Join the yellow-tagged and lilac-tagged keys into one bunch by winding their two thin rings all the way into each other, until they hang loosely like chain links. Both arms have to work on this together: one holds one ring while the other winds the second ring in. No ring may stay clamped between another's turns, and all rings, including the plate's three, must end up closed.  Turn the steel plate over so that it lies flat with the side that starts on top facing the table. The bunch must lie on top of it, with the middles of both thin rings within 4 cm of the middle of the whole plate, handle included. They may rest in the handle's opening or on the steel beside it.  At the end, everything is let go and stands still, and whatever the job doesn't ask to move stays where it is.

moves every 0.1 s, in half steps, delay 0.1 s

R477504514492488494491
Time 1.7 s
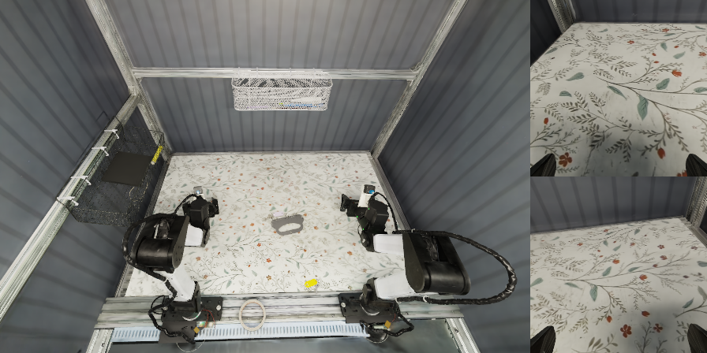C551 R596691381503530595600506495095 L430703384474540588596511524096

R452506529483476488491
R432508540477466481486
R418510543474460478490
R417524531469458477486
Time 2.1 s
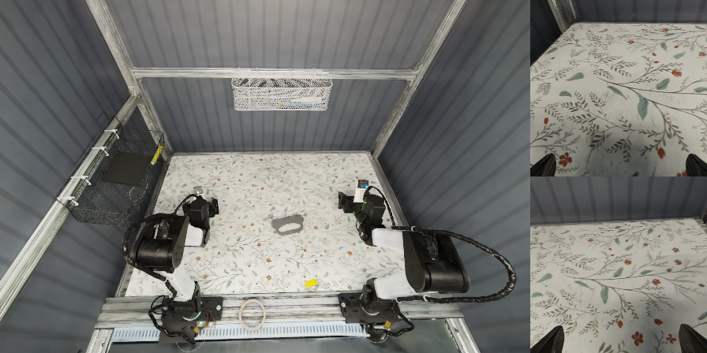C551 R590690385496535593600501504080 L430703384474540588596511524096

R415532523467456475490
R416532517467454475486
R412530512469454477491
R411530506470452479486
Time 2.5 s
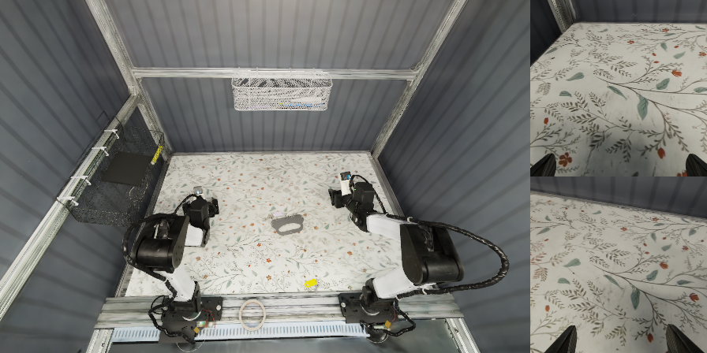C551 R578692391482549586596491525062 L430703384474540588596511524096

R409532498470452479490
R410530494472450478486
R410530488472450480490
R411530481475448482486
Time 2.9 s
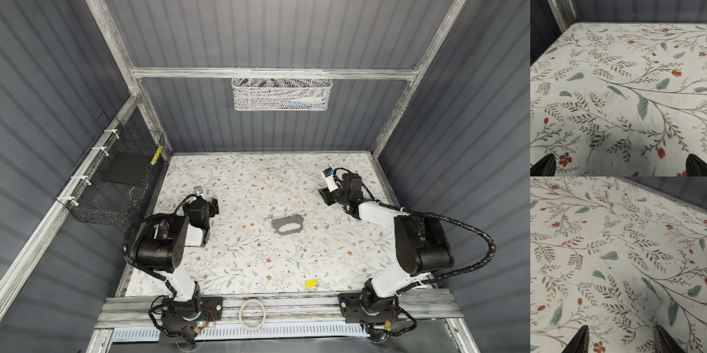C551 R565695393470561573587486547044 L430703384474540588596511524096

R412532477475448482490
R410532471475448484488
R411530467475446484493
R414528460476446485493
